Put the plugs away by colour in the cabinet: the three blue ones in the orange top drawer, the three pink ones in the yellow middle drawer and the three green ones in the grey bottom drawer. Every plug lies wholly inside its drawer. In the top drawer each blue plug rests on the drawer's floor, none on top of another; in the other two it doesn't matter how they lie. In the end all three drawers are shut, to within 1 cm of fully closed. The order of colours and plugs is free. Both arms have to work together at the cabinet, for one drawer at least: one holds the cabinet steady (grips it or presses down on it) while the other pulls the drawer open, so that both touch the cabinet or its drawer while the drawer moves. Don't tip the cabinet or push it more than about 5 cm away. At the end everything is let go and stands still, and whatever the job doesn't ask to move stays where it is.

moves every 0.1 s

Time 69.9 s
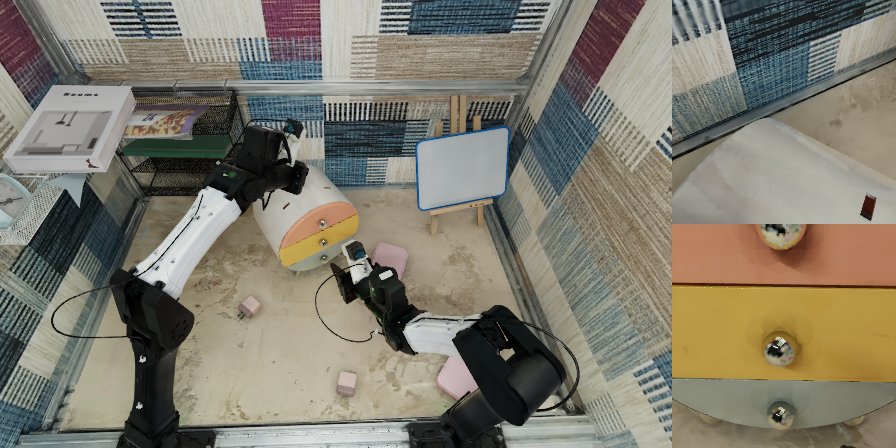C552 R503690369447524581584500555046 L481651408539554575589500454021

R501497500
hold
hold
hold
R492504511501501500500 L501506502502500499500
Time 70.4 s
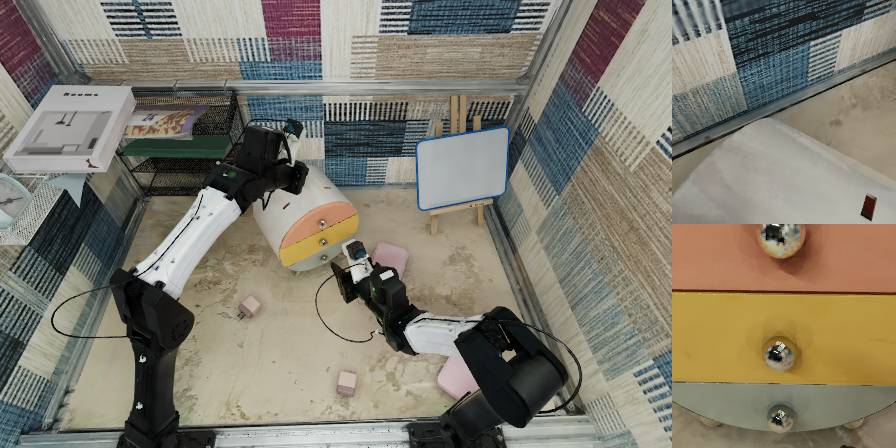C552 R503689369447523582584500555046 L481651408539554575589500454021

R485507523 L502512505504500498500
R476512537 L501518503504500498500
R471513544500502500500 L500508501505500497500
R473506541 L498501497505500498500
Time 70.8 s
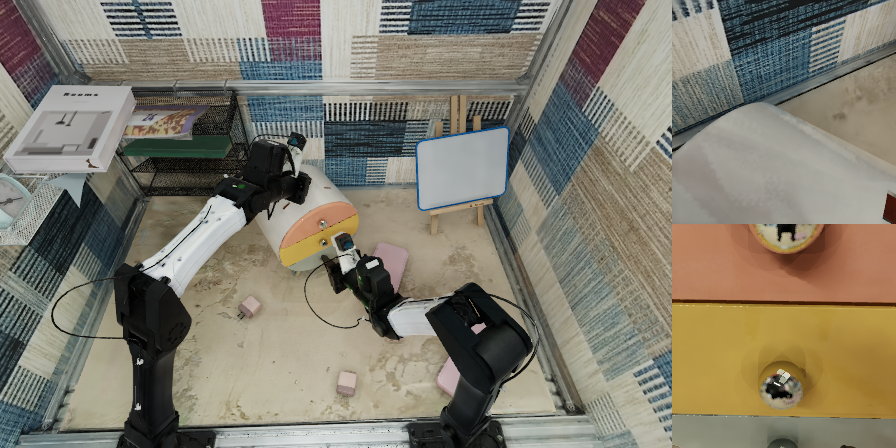C552 R496694379447524581584500555046 L482660409539553575589500454021

R478502535 L497508496
R487500522 L496515495
R494502513 L496522494498500502500
R498506506 L496523493495500503500
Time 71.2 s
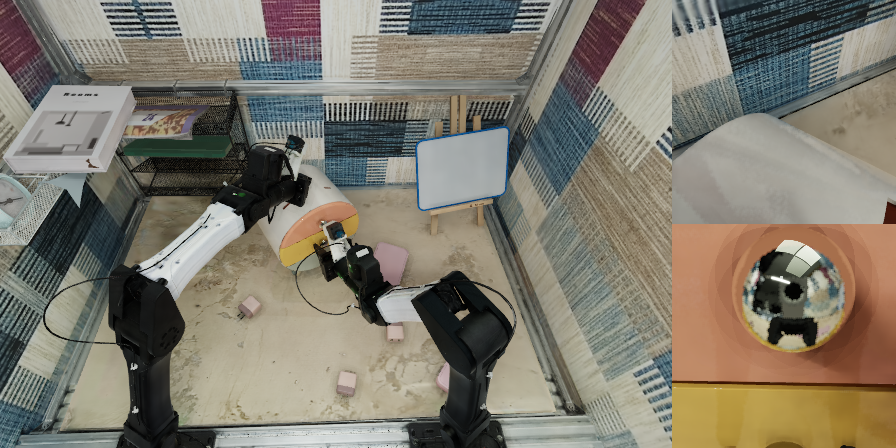C552 R492692385447521582584500554046 L482660410540547578589500454021

R499508505 L495525492493500504500
R499508505 L495525491492500505500
R499508505 L494524491492500505500
R499507505498501499466 L494524491491500505500
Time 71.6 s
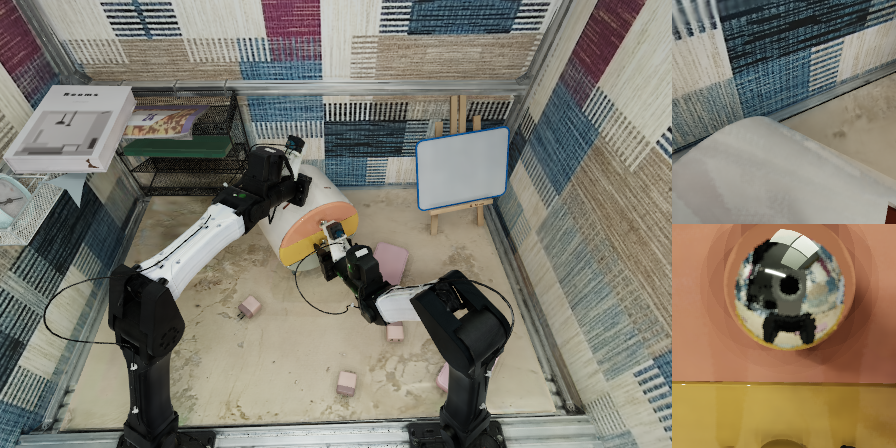C552 R492693386448522583585500553038 L482660410540546579589500454021

R499506503499501499466 L494524491491501505500
R498502502499500500482 L494524491491501505500
R499501502500500500489 L495524490491501505500
R505500493500500500489 L495524490491501505500
R511500483500500500489 L495524490491501505500
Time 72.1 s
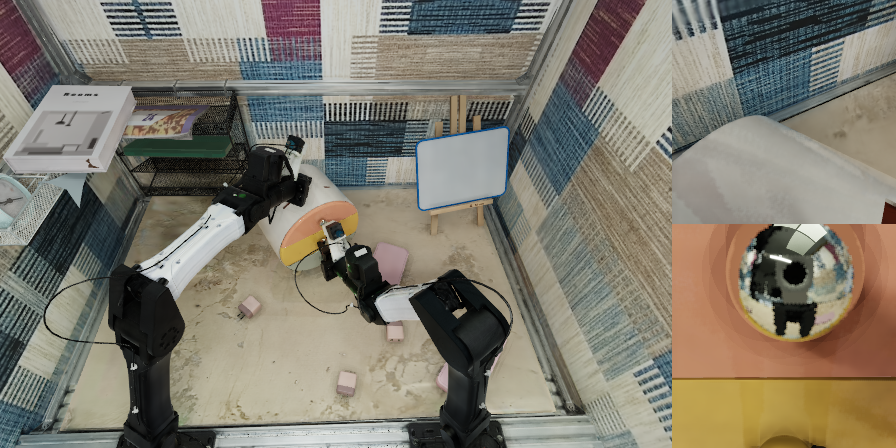C552 R492693386448522583585500553023 L482660410540546579589500454021

R519500471 L495524491492501505500
R525500462 L496523491492500504500
R527501458 L496523491492500504500
R526501459 L496523491492500504500
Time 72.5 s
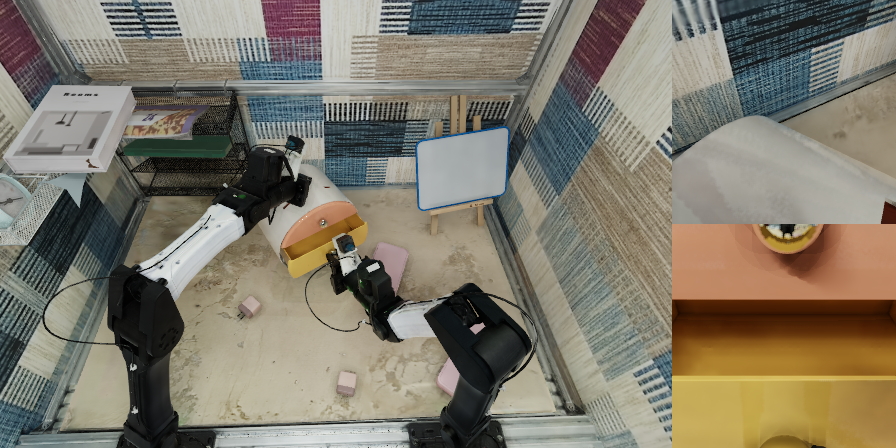C552 R499693375448522583585500553023 L482660410541546579589500454021

R526501459499500499490 L496523492492500505500
R526501459 L496523492491500505500
R524501462 L495523492491500505500
R521500467 L495523492491501504500
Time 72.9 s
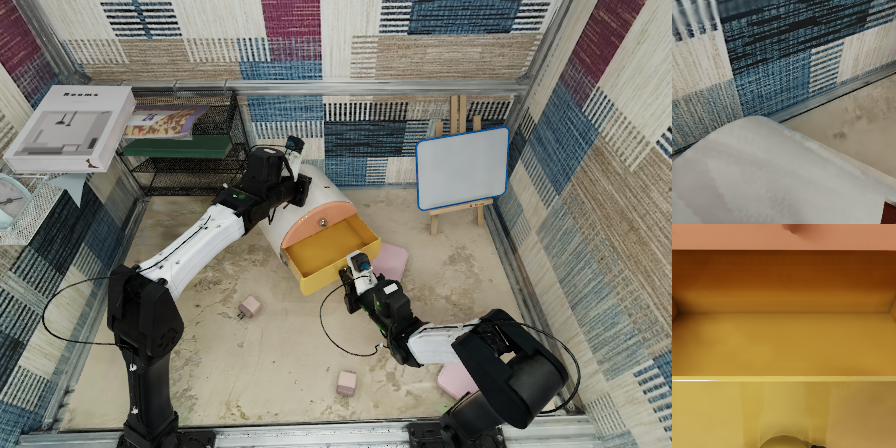C552 R506693363448522582585500553023 L482660410541546579589500454021

R513500478 L496523492491501505500
R507499487 L496523491491501505500
R503499494 L496523491491500505500
R502499494 L496523491491500505500
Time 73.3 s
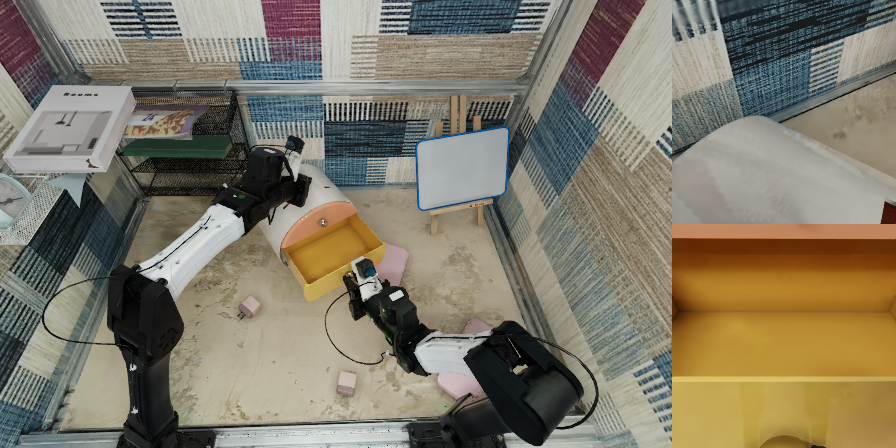C552 R508693361448523582585500553023 L482660410541546579589500454021

R502499495500500500523 L496522492491500505500
R502499495500500500523 L496523492491500505500
R505511493496500497516 L495526490490500505500
R508525492491501493500 L494529488488501506500
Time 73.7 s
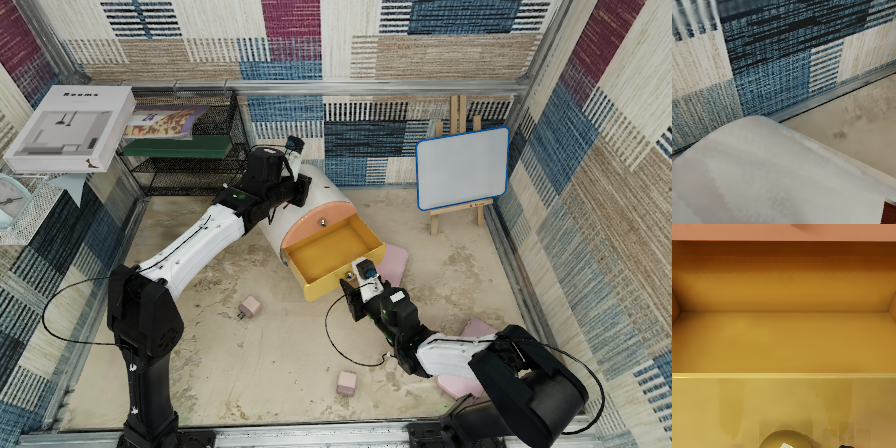C552 R509694359448524582585500553045 L482660410541546579589500454021

R519523482483506491500 L492520484485501508500
R530514472478511490500 L491510480483501509500
R530502455472520487534 L491494478482502510500
R527503445464528481534 L492479482485503508500
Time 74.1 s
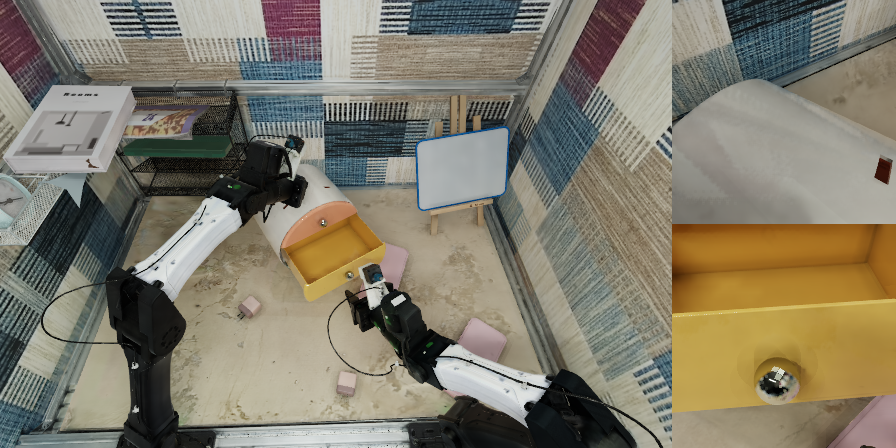C552 R513691350457540581589504546070 L480660405537560571589500454021

R516517435452530477518 L487472478489505506540
R519529429444532475500 L482469470492507504540
R523535418436536475500 L470486456493508505530
R525530409432539477500 L460492448495508504510
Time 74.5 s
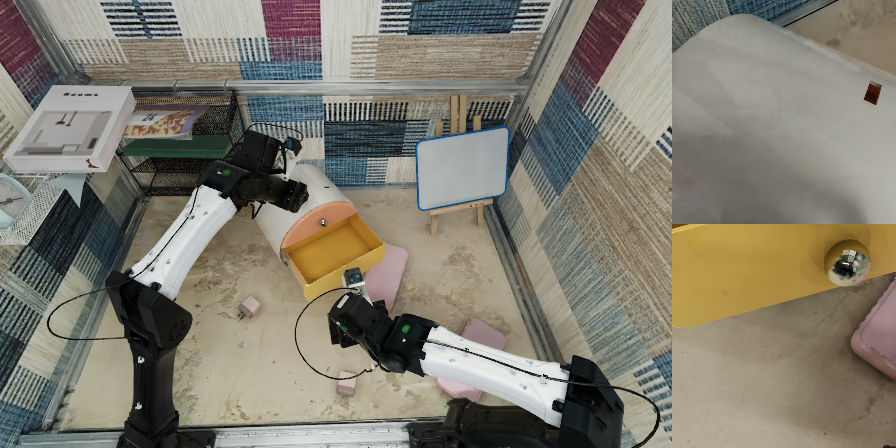C552 R507692333478577560596507526079 L474661396534574558586499450066

R520520412433541483500 L453496439497508503505
R514513415435541488500 L454502439498508503500
R508518430448533494500 L460512446499509503500
R500522443461524498500 L463519450500509503500
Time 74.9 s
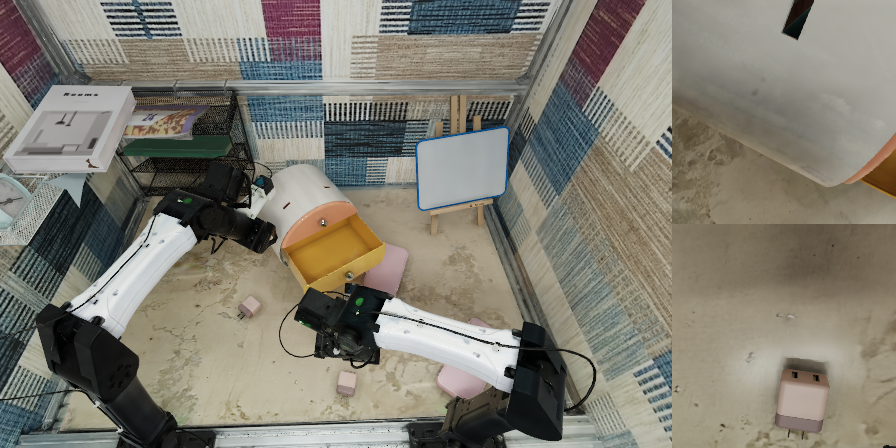C552 R506695314495599515599506489079 L457672372530585544584498445069

R498530463476514498500 L465524453500509504500
R496536480487506497500 L466525457501508504500
R502531489492502494500 L470527464501508504500
R504519493495501494500 L472532469501508505500
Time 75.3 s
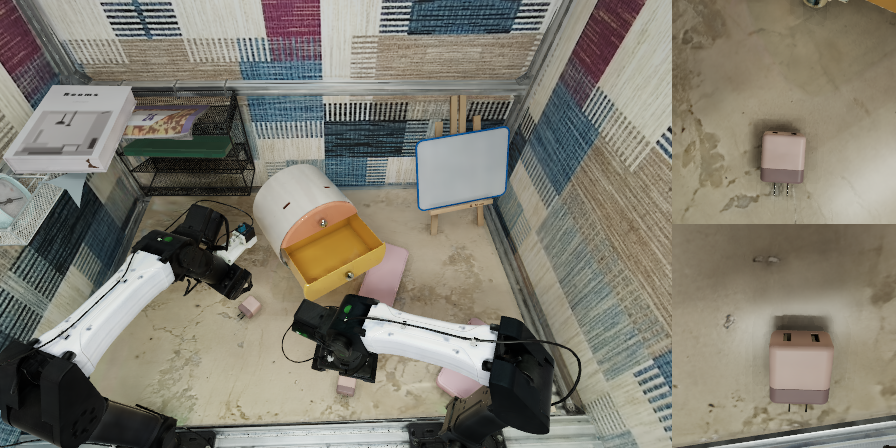C552 R505703308498600503598503481079 L443688351524593529581498441069

R504508494496500496500 L484533487502507504500
R505505494497500497500 L494532502503506503500
R505505495497500497500 L504527516506504501500
R505505495496500497500 L508528520506502500500
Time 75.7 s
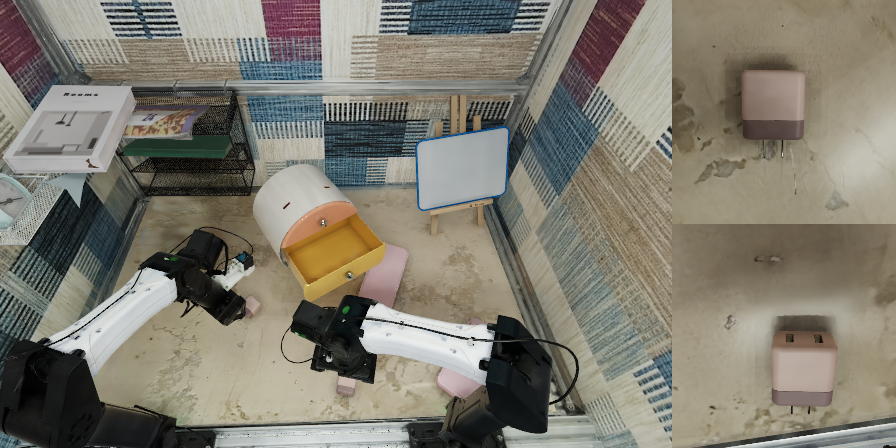C552 R505704308498600503598503480079 L439704344519596519578497438069

R506505495496500496500 L508515521507502499500
R506505495496500496500 L508501521509501498500
R506505495497500496500 L508489522511501497500
R506505496497500496500 L507487520511501497500
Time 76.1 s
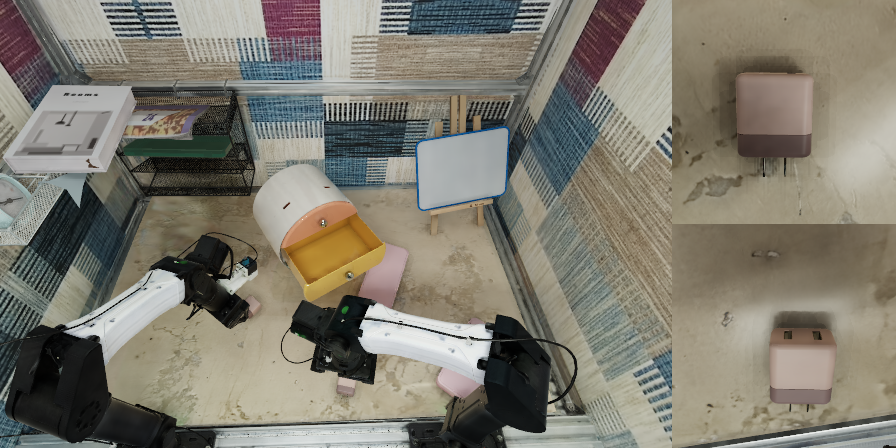C552 R505704307499600501598501480079 L440709345519596519578497438069

R505503497498500497500 L506488517509501497500
R504502498 L506488516509501497500
R502501499 L505489514508501498500
L504490511506501498500
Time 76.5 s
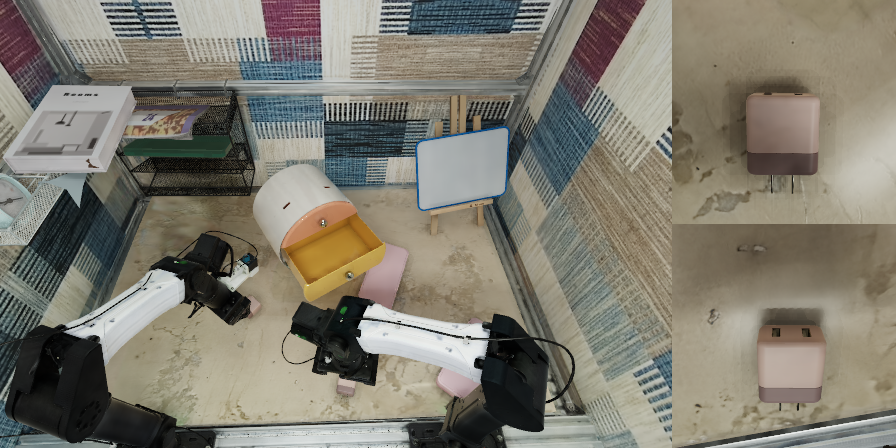C552 R506705307501600499598499480079 L440708348520595523578499438069

L503491507504501499500
L502493505503501499500
L501494504
L501495503
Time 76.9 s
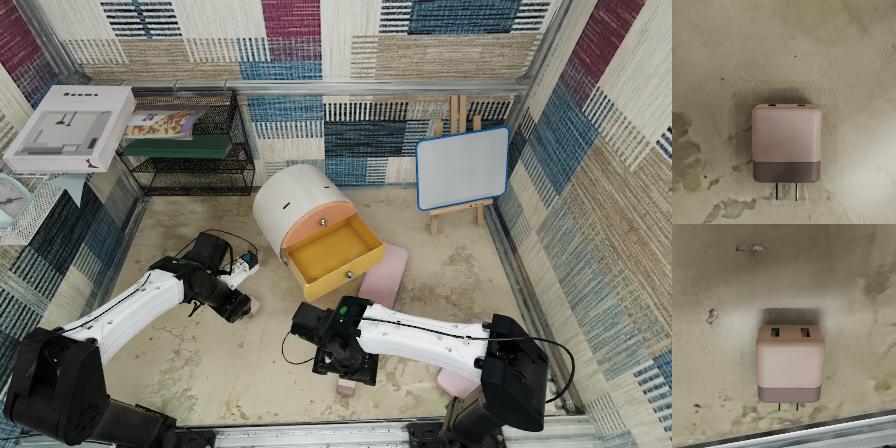C552 R506705307501600499598499480079 L441707349521595525578500437069

L501497502
hold
hold
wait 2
R495514502502500503500 L505511508502499499500
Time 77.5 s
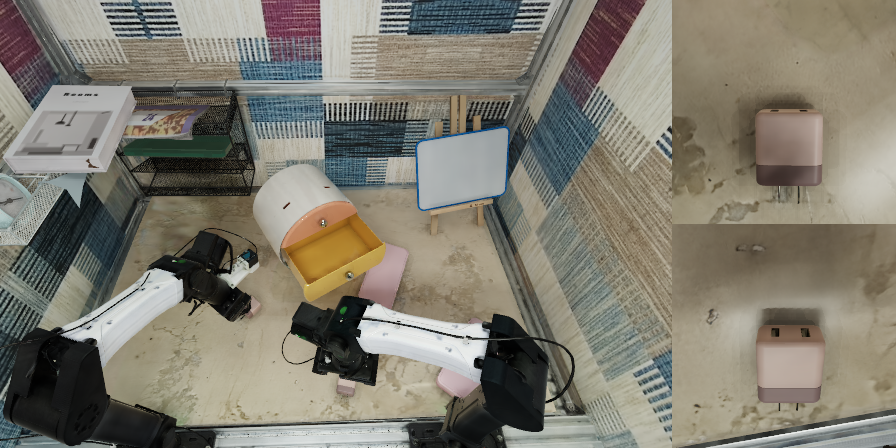C552 R506705307501600499598499480079 L441706350521594527577500437069

R490528503503501506500 L510522517504499498500
R491539503503501505500 L512535519503499498500
R489540504503500506500 L511548513
R489536504503500505500 L508550506497498501500
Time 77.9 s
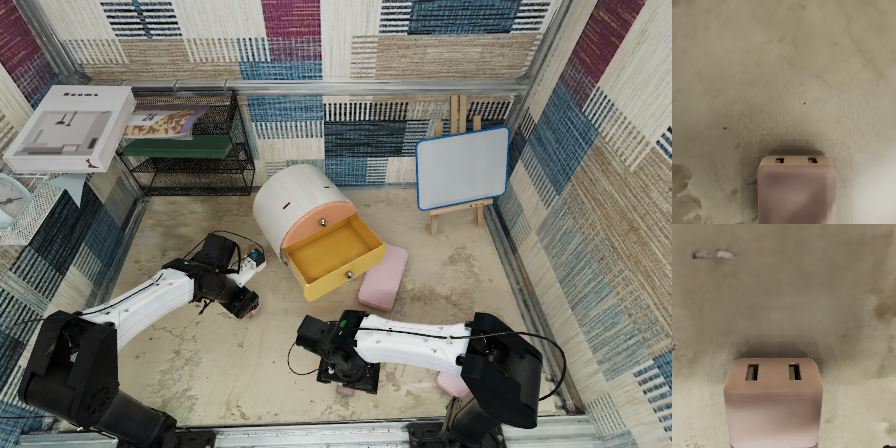C552 R508718305502600499598497480079 L444713355523593529577502436069

R491532503502500504500 L507545503497498501500
R492520503502500504500 L503532501497498501500
R493511503502500503500 L499524497497498501500
R492504503502500503500 L497519494497498501500
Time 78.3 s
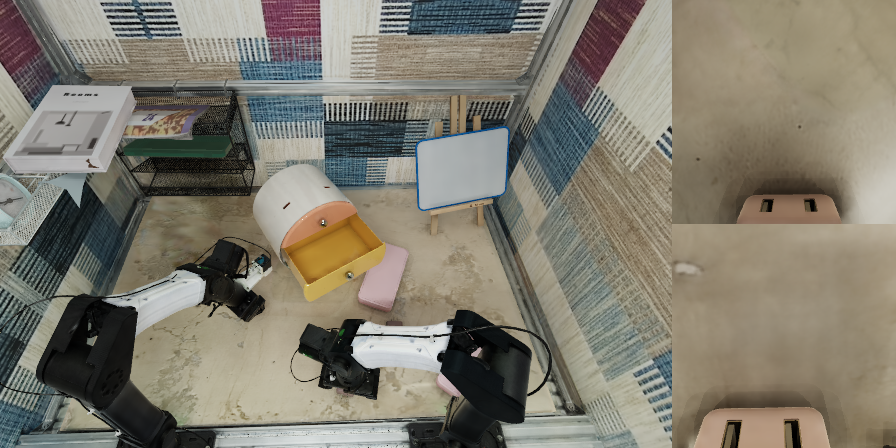C552 R508725305503600498598497480079 L446720357523593529576501435069

R493503503501500503500 L496518493496498501500
R495503502501500502460 L496519492496498502460
R496502502501500502460 L496518492495498502460
R501501500500500499460 L495518488494498502470
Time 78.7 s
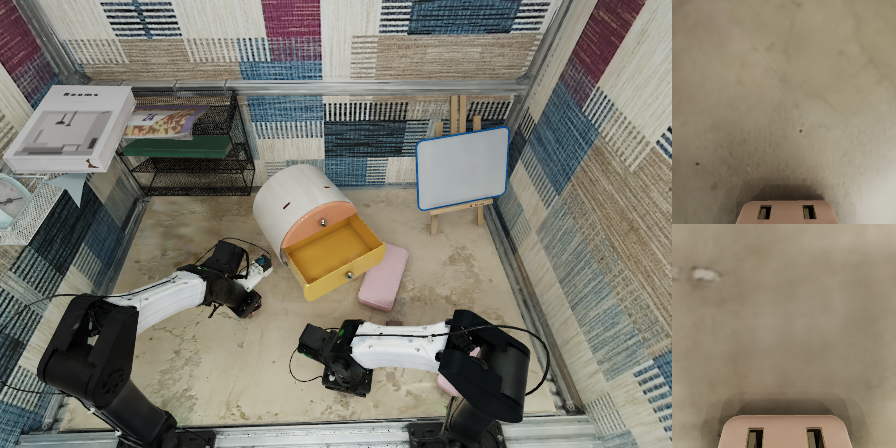C552 R507726305501600499598499480041 L447721357523593529576501435040

R506501497499500497479 L494518485493498503481
R511485496499496495480 L492508478491501503481
R517469495498493492480 L490497471489503503481
R513449501500476488480 L490475472491515500490
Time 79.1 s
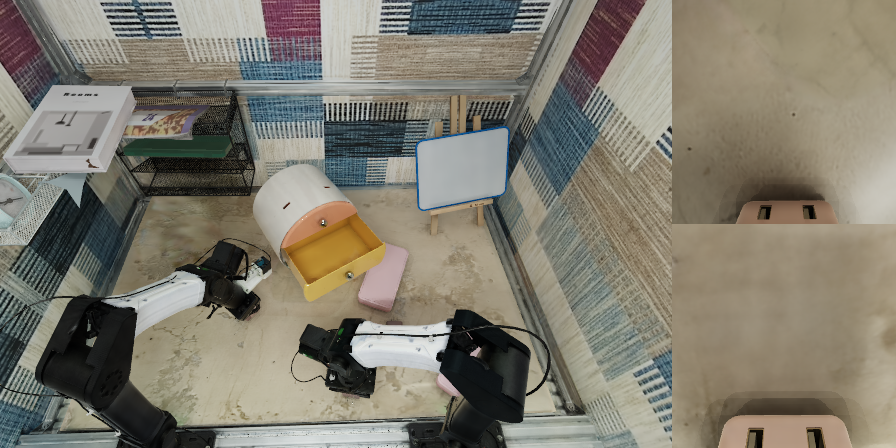C552 R511723304508600496598492483041 L446720353523594525575500433040

R502433510503460488490 L493452478495526495490
R493426524506447489490 L495433498501536487490
R495428532508442486490 L497428506504542482490
R497432543508440485490 L496434509503546482490
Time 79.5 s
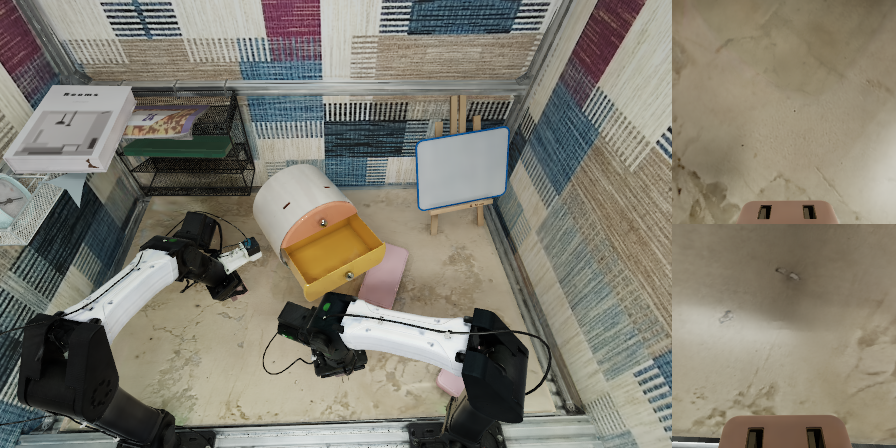C552 R503701312511599508595487527041 L442696359539589524552501414040

R496434551508439485490 L497444507501547483490
R493435558508438488490 L498464507498537487490
R492435564508438491490 L498477505496527490490
R489441565508436492490 L501493497494515493490
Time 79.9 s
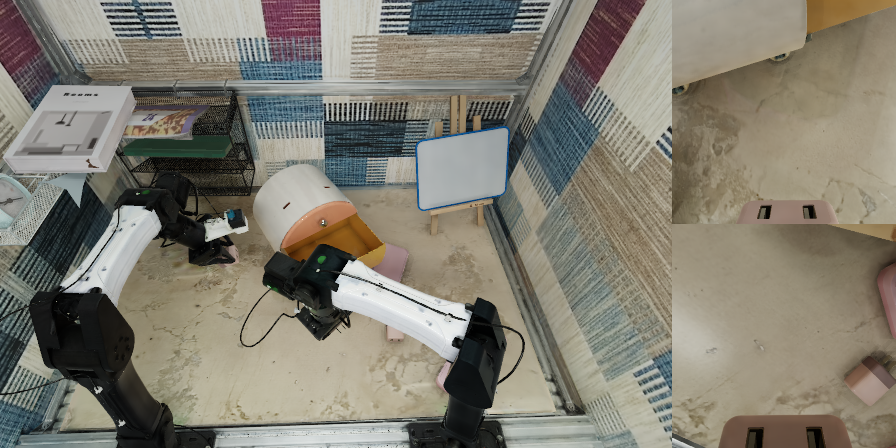C552 R497680330507597522566479572041 L440680369553584516521505402040

R486447565508434494490 L502501496494507495490
R482457565509432495490 L502508492493502496490
R478463565510431497490 L501508494493501497490
R473478562511431498490 L501508495494500497490
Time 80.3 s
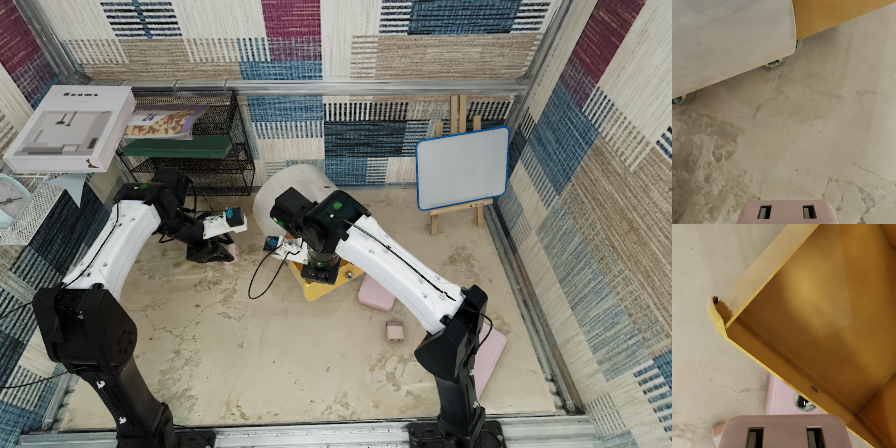C552 R493667353494595531515470594040 L440679368554583513517505402040

R468490558513430499490 L501508496494500497490
R471516545510436498490 L501508496494500497490
R472533537509442498490 L501508496494500497490
R480540522502462498490 L501508497495499497490
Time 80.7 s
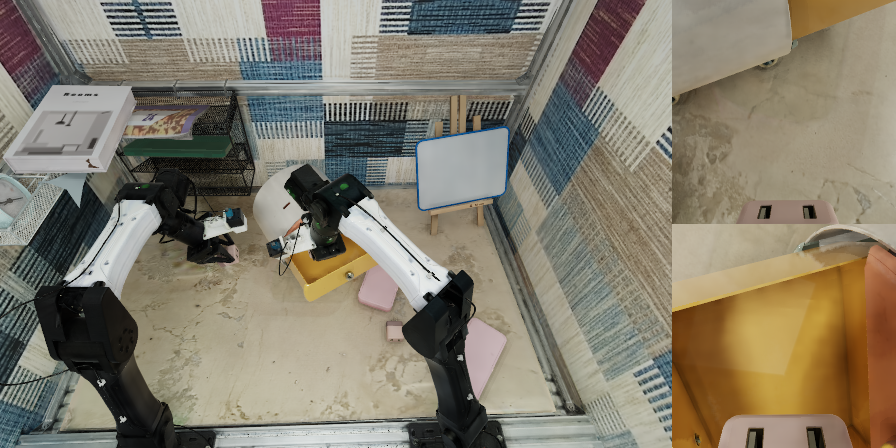C552 R490675366484595527462469587040 L440680368555583511517502401040

R485541513497480497490 L501505498497499498490
R486523508498490500490 L501502498
R489508505500495503490 L501502498
R491497503502496505490 L500503498
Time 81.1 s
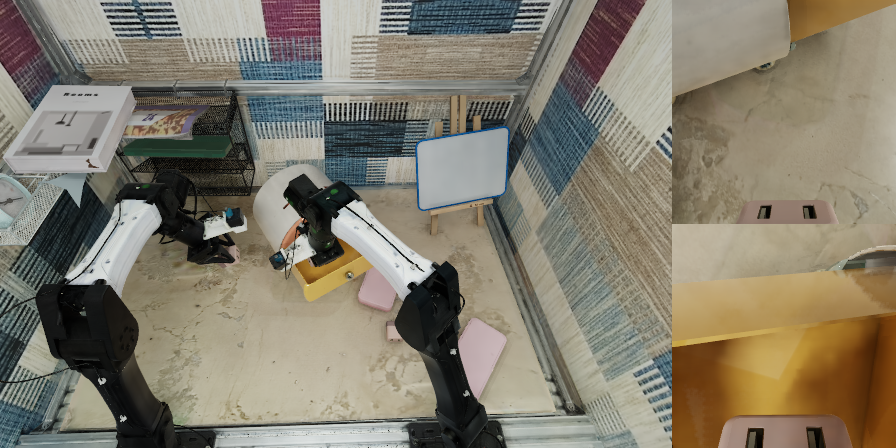C552 R489685368486597521451475584041 L440680368556582510517501401040

R491493503502497505490 L500503498
R492492503503498505490 L500502499
R492490503503498505490
R493491503503498505490
